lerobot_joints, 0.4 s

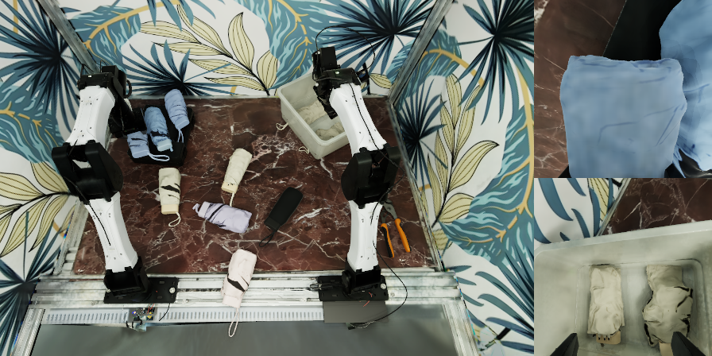R joints 11 126 129 -61 25 69, 543 -273 202, 53 -32 -79, -81 -48 -34, 70. L joints 8 132 130 -81 -1 -14, 471 374 120, 10 5 -99, 37 -93 -1, 48. Camera -98 -43 881, 47 -2 -88, -1 -100 1
{"right_j1.pos": 10.7, "right_j2.pos": 126.3, "right_j3.pos": 129.0, "right_j4.pos": -61.4, "right_j5.pos": 25.0, "right_j6.pos": 69.0, "right_grip.pos": 74, "left_j1.pos": 7.6, "left_j2.pos": 131.9, "left_j3.pos": 129.8, "left_j4.pos": -80.5, "left_j5.pos": -1.3, "left_j6.pos": -13.9, "left_grip.pos": 52}

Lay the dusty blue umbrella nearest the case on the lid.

{"right_j1.pos": 10.7, "right_j2.pos": 126.3, "right_j3.pos": 129.0, "right_j4.pos": -61.4, "right_j5.pos": 25.0, "right_j6.pos": 69.0, "right_grip.pos": 74, "left_j1.pos": 8.3, "left_j2.pos": 131.6, "left_j3.pos": 121.5, "left_j4.pos": -69.2, "left_j5.pos": -2.2, "left_j6.pos": -14.9, "left_grip.pos": 6}
